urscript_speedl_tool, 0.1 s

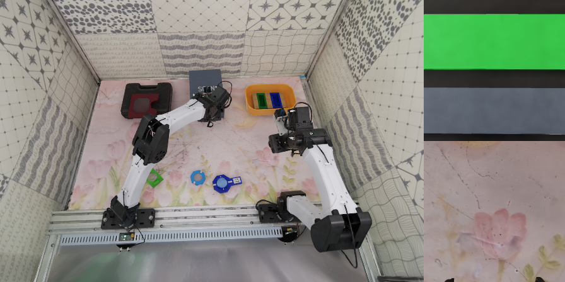R 255 764 426, -12 89 45, 97 0 25, 53. L -15 867 625, -5 86 51, 100 1 8, 14. Camera 941, 0 87 49, 100 0 0

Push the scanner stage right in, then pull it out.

speedl(in_tool([0.000, 0.000, 0.000, 0.00, 0.00, 0.00]), a=5) # right
rq_move(103) # right
speedl(in_tool([0.000, 0.000, 0.000, 0.00, 0.00, 0.00]), a=5) # left
rq_move(255) # left
